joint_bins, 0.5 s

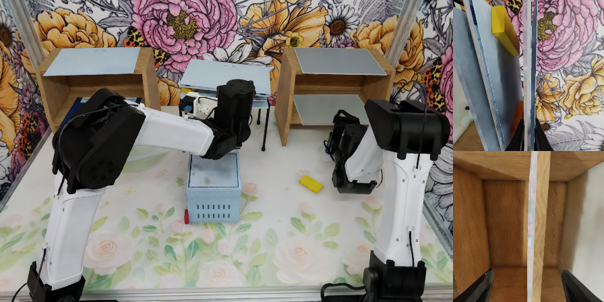R joints -4 125 43 80 8 90, 504 -356 110, 98 -19 -2, -2 -1 -100, 71. L joints -48 119 82 33 -53 -89, 467 -17 244, 99 9 -5, 6 -7 100, 11. Camera -246 11 664, 75 -3 -66, -3 -100 2

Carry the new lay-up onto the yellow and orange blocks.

128 128 128 128 128 128 198 125 137 126 138 122 129 0
